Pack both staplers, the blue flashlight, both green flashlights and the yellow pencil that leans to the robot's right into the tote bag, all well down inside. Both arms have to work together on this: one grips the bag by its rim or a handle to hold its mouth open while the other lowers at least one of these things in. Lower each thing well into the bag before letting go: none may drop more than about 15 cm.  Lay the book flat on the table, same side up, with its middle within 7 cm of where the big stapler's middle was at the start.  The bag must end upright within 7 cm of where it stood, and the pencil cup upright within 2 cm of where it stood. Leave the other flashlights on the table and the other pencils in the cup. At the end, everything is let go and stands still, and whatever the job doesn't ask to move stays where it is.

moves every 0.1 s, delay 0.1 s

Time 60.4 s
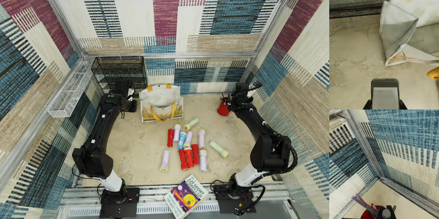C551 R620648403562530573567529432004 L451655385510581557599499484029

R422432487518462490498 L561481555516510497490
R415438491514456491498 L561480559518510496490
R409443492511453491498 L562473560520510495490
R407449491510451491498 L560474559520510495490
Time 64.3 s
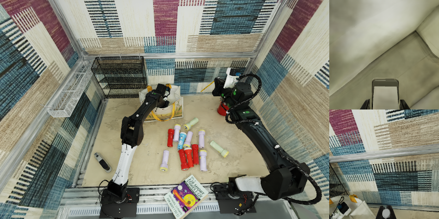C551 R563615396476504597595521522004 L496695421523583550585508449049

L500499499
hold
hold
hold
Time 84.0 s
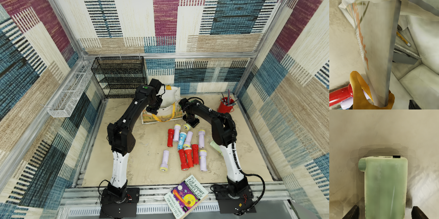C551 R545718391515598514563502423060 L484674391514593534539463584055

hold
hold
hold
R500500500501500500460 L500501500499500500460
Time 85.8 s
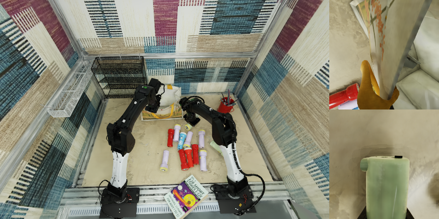C551 R546713389517598510563497422035 L482673393512592537537462584004

R491422497509489501490 L505507474496502500497
R490420494514476500490 L505508474495502500497
R488416494519465499490 L505507478494502500497
R488418495523456498490 L505500485496500499497
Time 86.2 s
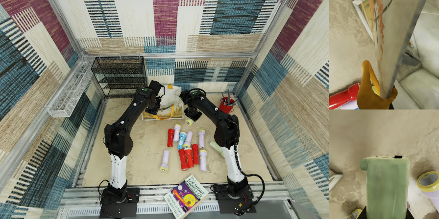C551 R544693387514597518571503430035 L483675390513592537540461583004

R492428493522452495490 L501497489497498499497
R493438496522450494490 L498497491497497499497
R490442500523449494490 L498497491497497499497
R484440503524448494490 L498497491497497499497
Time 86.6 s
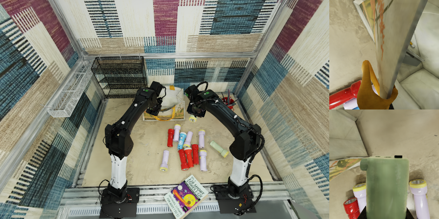C551 R543672382502592540594511469035 L484675389514592536542462583004

R478436504525447496490 L498498492498497499497
R466433512528449499490 L497499494498497499497
R456433518529450500490 L496501496498497500497
R442441532530459503490 L496503499499497500497
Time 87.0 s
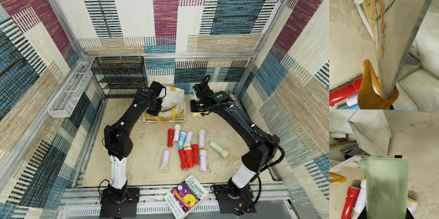C551 R538655382483582555598508518035 L485674386515593534542463583004

R431445544530467507490 L496502502500497501497
R423454555529476511490 L496502502500497501497
R417464558527481512490 L496501503500497501497
R417470556525485513490 L496501503
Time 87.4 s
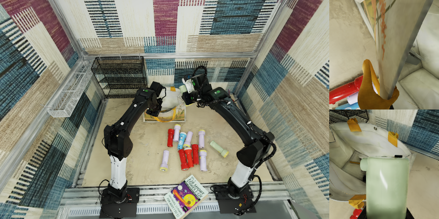C551 R522644394464567565589503546035 L485674386515593533541463584004

R420469555524487514490 L496501503
R436484546519490512490 L496501503
R450500538513493509490 L496501503
R466520527506495505490 L496501503
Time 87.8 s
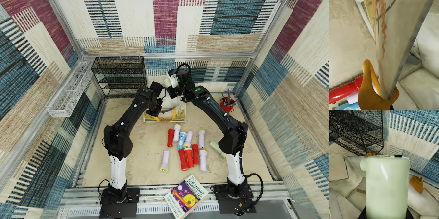C551 R502646410454555570584501555035 L485674386515593533540464584004

R472529523503495503490 L497501503
R476535516500496501490 L498501503
R479538513497496499490 L499500503
R482544508494496497490 L499500503
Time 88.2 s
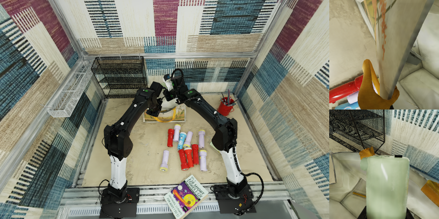C551 R497660416455558568583501555035 L485674385515593533540464584004

R485548504491496495490 L499500503
R487548500489496494490 L499501503
R488546498489496494490 L500501503
R489540497490496495490 L500501504
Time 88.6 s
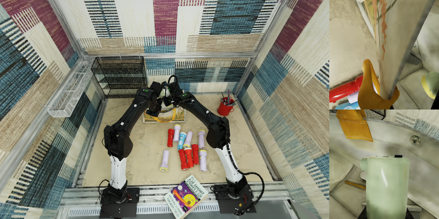C551 R496678418460570559583501555035 L485674385515593533540464585004

R490538495490496495490 L500501504
R489522496494496498490 L500501503
R489508497497496500490 L500501503
R489498497500496502490 L500502502
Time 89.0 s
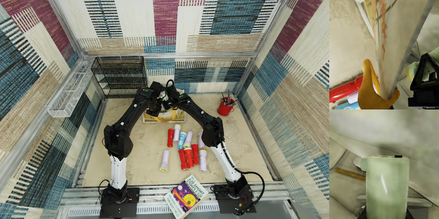C551 R497691416466579551583501555035 L485674385515593533540464584004

R487492500502496503490 L500501502
R486493500502496504490 L500501502
R486493500502496504490 L500502502
R488496500502497503490 L500502502
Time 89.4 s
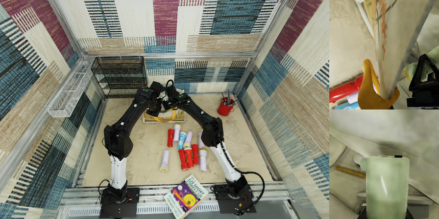C551 R496690416465579550583501556035 L485674385515593533539464584004

R491499501501497502490 L500502502
R494501502 L500502501
R498501503 L500502501
L500502501
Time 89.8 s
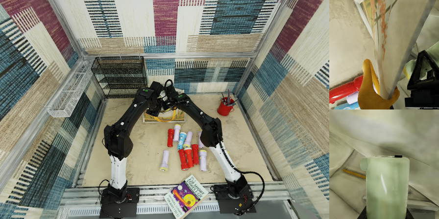C551 R493690416462578550581502558035 L485673386515593534539463584004

R501498501
R502498501
R502499501
R502499501
R502499501
R502499500
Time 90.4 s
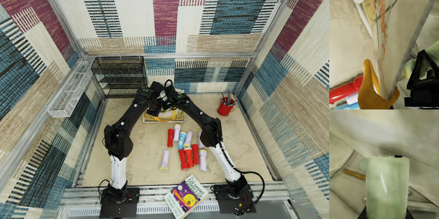C551 R493690416462578550581503559035 L485674386514593534539463584004

hold
R502499500
hold
R501500500500501500522
R501500500500501500522
R501499500500501500520
hold
R502499499
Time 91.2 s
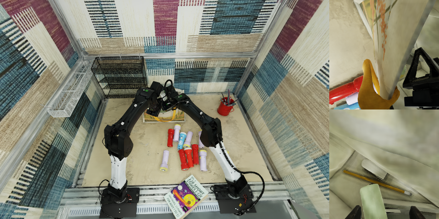C551 R493690416461577550581503559055 L485674386514593534539463584004

hold
R503484498503500502500
R503466498506500504500
R504441498510501507500
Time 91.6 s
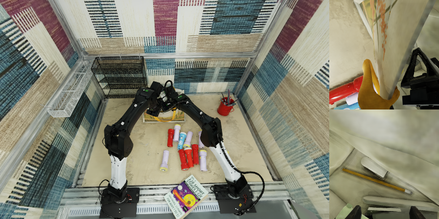C551 R494691415462578549581503559055 L485674386514593534539463584004

R502418500515501511500
R506411497516501511500
R510415493514501510500
R523432479508501506500
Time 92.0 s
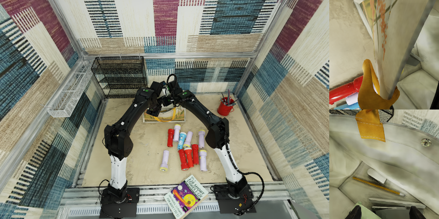C551 R495670414456569558581502559055 L485674386514593534539463584004

R534449466501502501500
R547466453495503497500
R552471448492503495500
R554490441487503492500
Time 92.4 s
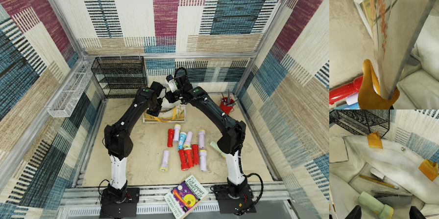C551 R505653403455566561582502558055 L485674386514593534539463584004

R553504438485502490500
R550526434481502488500
R547539433479501487500
R539547435477506488500
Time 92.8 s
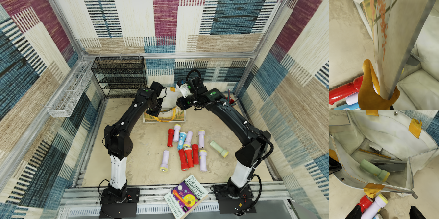C551 R520651383462576553583502556055 L485674386514593534539463584004

R533551436475511489500
R519556442473521491500
R507560445471529491500
R494560454471537493500
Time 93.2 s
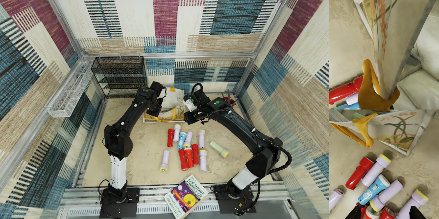C551 R529666365475590536589507545055 L485674386514593534539463584004

R489561463471543493500
R487564469471547492500
R486562471471549492500
R486548474476544493500
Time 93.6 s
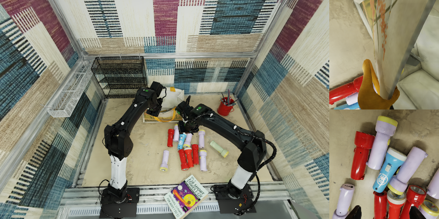C551 R524685354489598515599510508055 L485674386514593534539463584004

R486536477480538495500
R491519483487526497500
R497510487491516498500
R500504490494508498500
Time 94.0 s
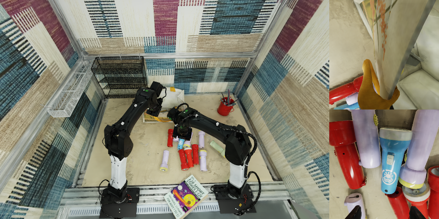C551 R519696350494600502596506473055 L485674386514593534539463584004

R501503491495504497500
R502502492496502497500
R503502492496501496500
R502503493496500497500
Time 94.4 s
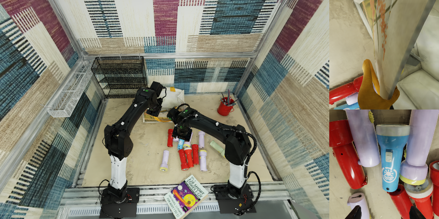C551 R519696349494600501594506467055 L485674386514593534539463584004

R502503495497499497500
R502503497498499498500
R501502498
R500500500
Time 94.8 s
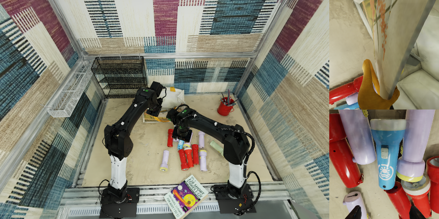C551 R520697347496600497594502467055 L485674386514593534539463584004

hold
hold
hold
R499514495508500497484
R498527489516501495484
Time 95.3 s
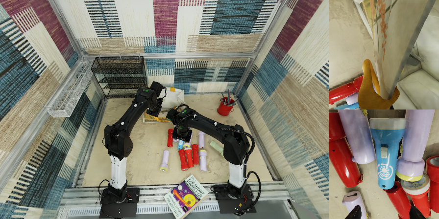C551 R519697347497600498595502468052 L485674386514593534539463584004

R499536490517501495490
R498531500517502498500
R496519516515504503500
R498514520512504504500
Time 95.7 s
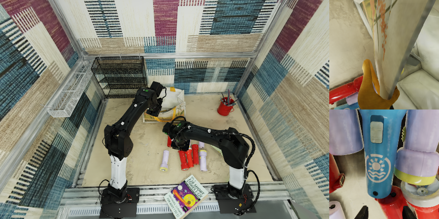C551 R519710339505600505596497471039 L485674386514593534539463584004

R499512517509503503500
R501513513507503502500
R504515511505503501500
R505518509504503500500
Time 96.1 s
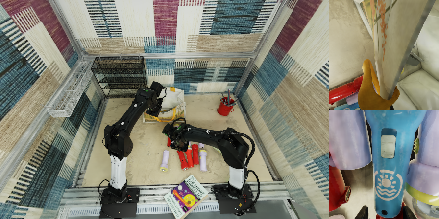C551 R518714342501599511595502470039 L485674386514593534539463584004

R506515508503503499500
R506511507503502499500
R507506507503502499500
R507504506503502499500
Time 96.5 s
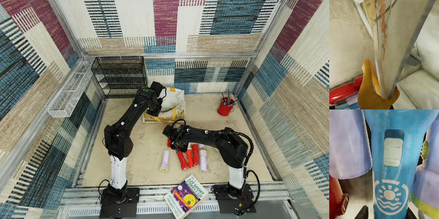C551 R517717343501599511595503470039 L485674386514593534539463584004

R508504506503502498500
R508503506503502498500
R507502505502502498500
R504501504
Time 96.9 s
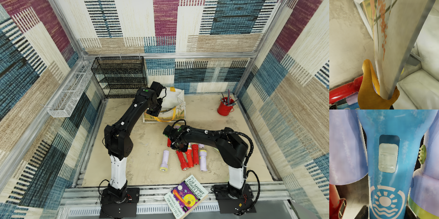C551 R518718344502599513595502469039 L485674386514593534539463584004

R502500502
hold
hold
hold
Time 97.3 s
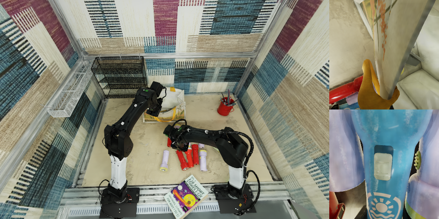C551 R519718345502599514595502468039 L485674386514593534539464584004

R501500499500500500461
R501500499500500500461
R500500499500500500469
R500500499500500500469
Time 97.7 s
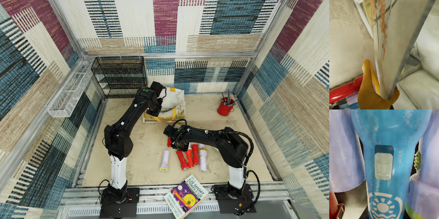C551 R519718345502599514595502468032 L485674386514593534539464584004

R500500499500500500469
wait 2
R500490498
R500480498
R500468497
R499455498
R496439500502499503490
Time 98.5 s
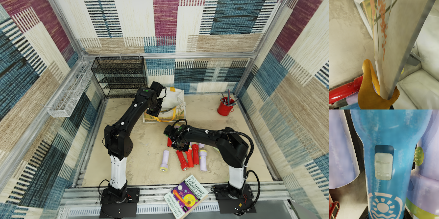C551 R520716344505599512595499467032 L485674386514593534539464584004

R495428500503498503490
R503423504506490503490
R510421507509483502490
R522419514515470501490
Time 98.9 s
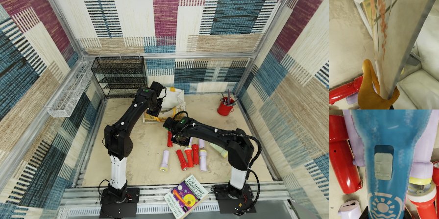C551 R519697345501599516595504470032 L485674386514593534539464584004

R528416524520460501490
R531414533525454501490
R528413537528450501490
R512415545531449501490
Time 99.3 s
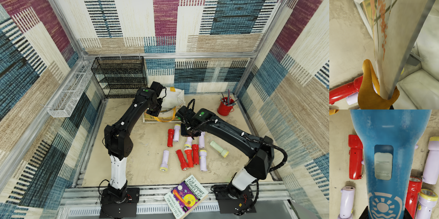C551 R529675351491595531600508503032 L485674386514593534539464584004

R497416552533449503490
R473426561533456504490
R457435567533462506490
R440448571532470507490
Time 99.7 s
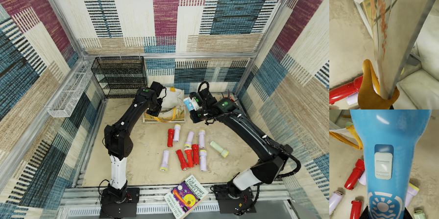C551 R534654367476584549591502541032 L485674386514593533539464584004

R433457573531476508490
R431456574531481510490
R432449575533484512490
R433445574534485513490
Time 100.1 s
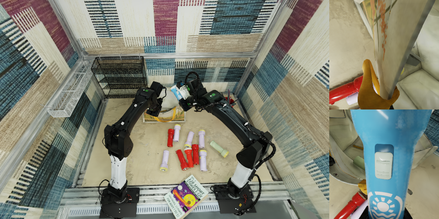C551 R518650388465573559581492558032 L485674386514593533539464584004

R434445572534485512490
R443468559529484506490
R452490547524484500490
R465514531517484494490
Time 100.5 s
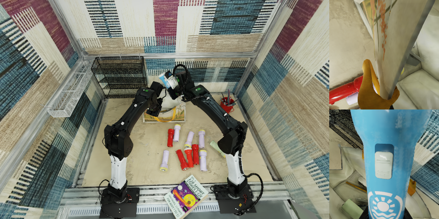C551 R503647410456557570575481563032 L485674386514593533539464584004

R471523525514485491490
R477526518510486491490
R480529515507488492490
R483535510502490493490
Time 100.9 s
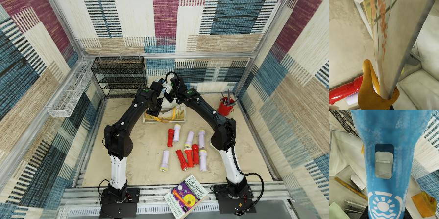C551 R498662417458561567565469569032 L485674386514593533539464584004

R485541506497492494490
R487545503494493494490
R488547500492494494490
R489538499492494496490
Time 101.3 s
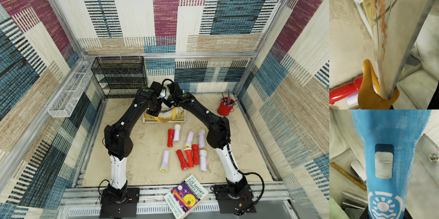C551 R497680417463570560558467574032 L485674386514593533540464584004

R489530499493495498490
R490516499496496500490
R491507500498496501490
R492499501500497502490
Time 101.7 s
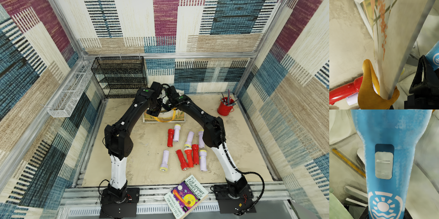C551 R496691416466577554555470578032 L485674386514593533540464584004

R492494502501497503490
R492494503501497504490
R491494503501497504490
R492494503501497504490
